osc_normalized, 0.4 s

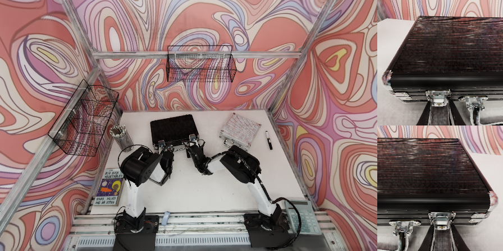R 436 37 24, 91 19 -36, 22 -98 3, 21. L 396 215 25, 91 20 -35, 22 -98 0, 21. Camera -125 62 892, 64 -1 -77, -2 -100 0

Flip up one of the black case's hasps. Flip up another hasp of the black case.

[-0.111, -0.073, -0.128, -0.155, 0.359, 0.004, 0.66, -0.139, 0.029, -0.122, -0.009, 0.391, 0.001, 0.66]
